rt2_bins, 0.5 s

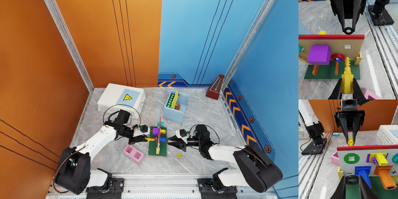R 197 -53 140, 6 98 -17, 100 -7 -2, 24. L 209 86 147, -5 -81 -58, -100 7 -1, 18. Camera -127 61 900, 64 0 -77, 0 -100 0

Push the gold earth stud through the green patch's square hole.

0 129 128 129 128 127 128 255 127 116 128 128 128 127 255
